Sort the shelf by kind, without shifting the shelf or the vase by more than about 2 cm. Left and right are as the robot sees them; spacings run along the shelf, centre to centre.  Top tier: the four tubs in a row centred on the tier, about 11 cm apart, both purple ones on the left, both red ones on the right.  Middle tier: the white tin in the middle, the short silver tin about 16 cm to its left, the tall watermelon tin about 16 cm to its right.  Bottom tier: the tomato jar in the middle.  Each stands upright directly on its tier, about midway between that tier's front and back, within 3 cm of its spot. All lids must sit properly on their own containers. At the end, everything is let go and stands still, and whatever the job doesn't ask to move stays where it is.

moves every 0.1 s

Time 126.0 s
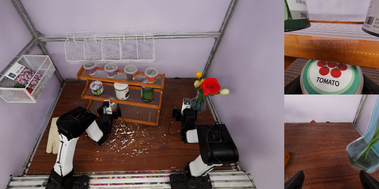C550 R564691382513533593599494488092 L449694394501508600600499499092

L502506505
L501507503
L501507503
L501507503500502501495
L501507503500502501495
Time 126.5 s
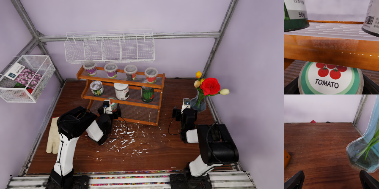C550 R564691382513533593599494488092 L449695394502507600600500498090

L501505502500502501493
L501501501501501501493
L501498501501501500493
L501498501501500500493
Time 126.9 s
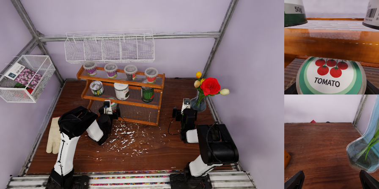C550 R564691382513533593599494488092 L449696395503508600600501497079

L500499500500500500493
L501499500500500500493
L501500500500500500495
L501500500500500500495
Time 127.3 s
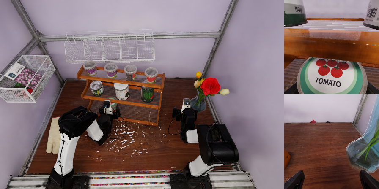C550 R564691382513533593599494488092 L449696395503507600600501497078

L501494500501500500506
L500488500
L501487500
L500487500
L500487500
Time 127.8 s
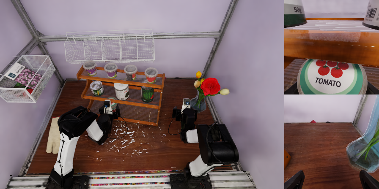C550 R564691382513533593599494488092 L449696395503508600600502497078

L500488500
L500488500
L500488500
L500488500
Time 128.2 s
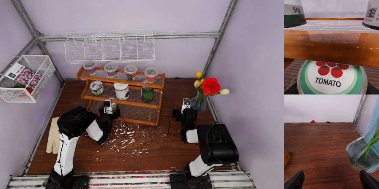C550 R564691382513533593599494488092 L449696395503509600600502497078

L500488499
L500489499
L500494499
hold
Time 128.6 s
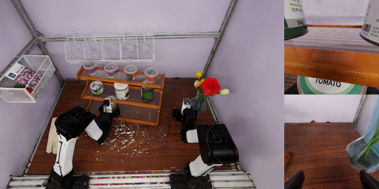C550 R564691382513533593599494488092 L449693395503507600600501497078

L499502499
L499501499
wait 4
L511500499500503499500
L522500498500505499500
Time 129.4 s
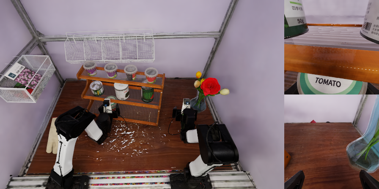C550 R564691382513533593599494488092 L449693395503507600600501497078

L534500498500508500500
L540500498500509500500
L537501500500508500500
L526505501499506501500
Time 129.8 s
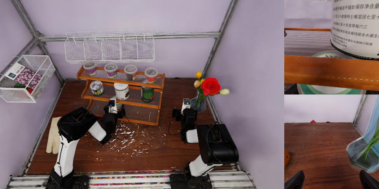C550 R564691382513533593599494488092 L460690393512504599599500488078

L521509501498505501500
L519512501497505502500
L520512501497505502500
L520513500497505502500
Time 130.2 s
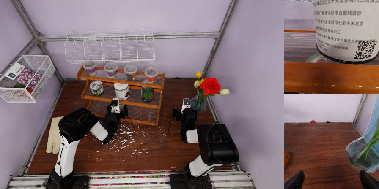C550 R564691382513533593599494488092 L465689393515504599599500485078

L516513500497504502500
L511516501497503502500
L508519502497502502500
L506518502498502502500
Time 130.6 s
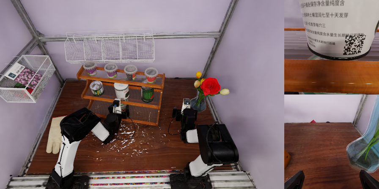C550 R564691382513533593599494488092 L467691393517506598599500483078

L506517502
L506514502
L506510502
L505506502
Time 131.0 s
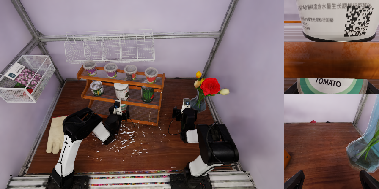C550 R564691382513533593599494488092 L467695393517508598599502483078

L505503502501501499515
L505502502501501499515
L505503502501501499510
L505508502
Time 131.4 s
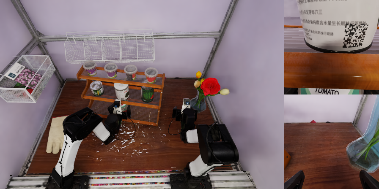C550 R564691382513533593599494488092 L467692393517504598599499483092

L504512500498501502500
L502514499497501503500
L501509499497501502500
L501506499
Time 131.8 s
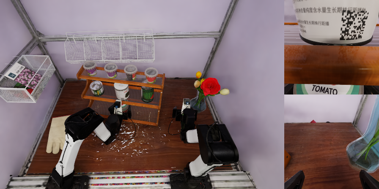C550 R564691382513533593599494488092 L468694393517505598598500482092

L501505499
L501505500
L501505500
L500503500
hold
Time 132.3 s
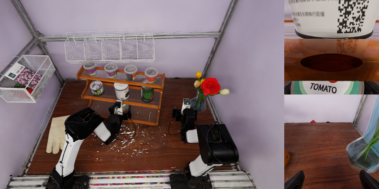C550 R564691382513533593599494488092 L468695393518507598598501482092

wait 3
L498499492
L496500484
L493499471
L491491465501499499500
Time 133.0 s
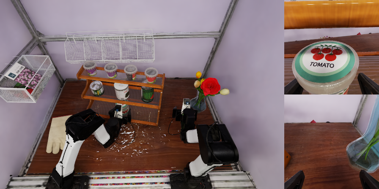C550 R564691382513533593599494488092 L468701387521513597598504479092

L493482475503498497500
L492473480505496495500
L491471483505496494500
L489477479503496495500
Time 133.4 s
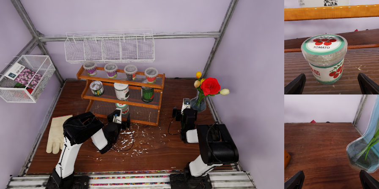C550 R564691382513533593599494488092 L467700379521514597597506478092

L490479481502496495500
L491480488503496494500
L491483491503496495500
L491485492502496495500
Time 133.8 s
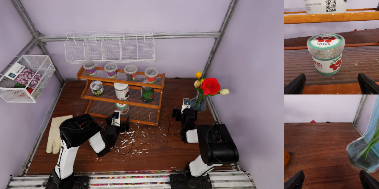C550 R564691382513533593599494488092 L466699374521515597597505478092

L492485491502496495500
L493483492503496495500
L493484492502496495500
L493486492502496496500
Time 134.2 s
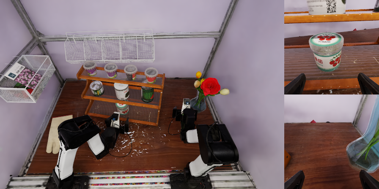C550 R564691382513533593599494488092 L466698371521516597598504478092

L493486494502496496500
L493488498502497497500
L493489500502497497500
L493490500502497497500
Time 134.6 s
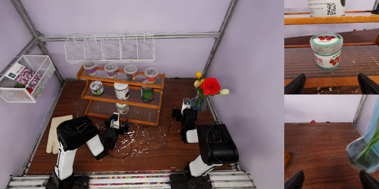C550 R564691382513533593599494488092 L466697370521515597598504478092

L494489500502497497500
L494489500502497497500
L495490501502497497500
L497494501501498498500
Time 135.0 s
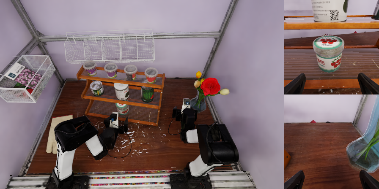C550 R564691382513533593599494488092 L465695370520514597598502480092

L498498500
hold
hold
hold
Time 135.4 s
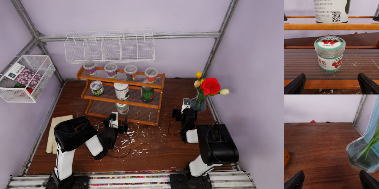C550 R564691382513533593599494488092 L464694370519513597598501481092

hold
hold
hold
hold
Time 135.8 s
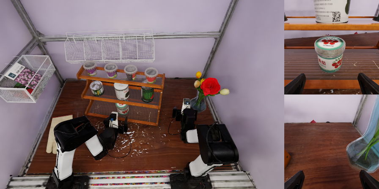C550 R564691382513533593599494488092 L464694370519513597598501481092

hold
hold
hold
hold
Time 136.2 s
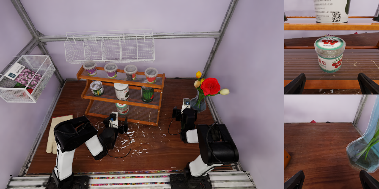C550 R564691382513533593599494488092 L464694370519513597598501481092

hold
hold
hold
hold
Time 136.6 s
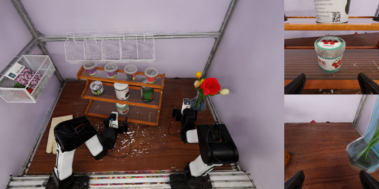C550 R564691382513533593599494488092 L464694370519513597598501481092

done
